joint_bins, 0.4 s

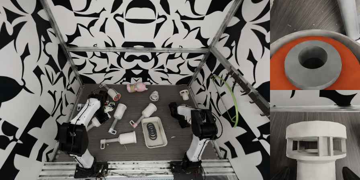R joints 4 110 61 -46 48 97, 311 -410 31, -1 -75 -66, -100 1 1, 80. L joints -10 98 81 -74 -9 39, 298 276 127, -2 15 -99, -75 -65 -9, 71. Camera -91 66 900, 65 -5 -76, -3 -100 4

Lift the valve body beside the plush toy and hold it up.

128 128 128 128 128 128 233 149 149 131 135 131 115 167
